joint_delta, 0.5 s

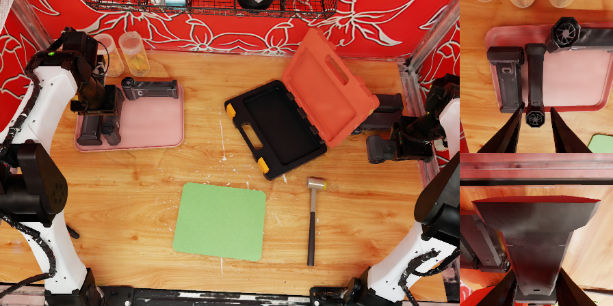R joints -22 116 94 -66 -5 68, 366 -445 74, 7 6 -100, -100 3 -6, 50. L joints 0 121 108 -66 -1 -2, 456 307 102, 19 1 -98, 4 -100 0, 46. Camera -2 -4 852, 41 -1 -91, 0 -100 2

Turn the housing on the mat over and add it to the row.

R533596647400492539458 L500500500500500500499
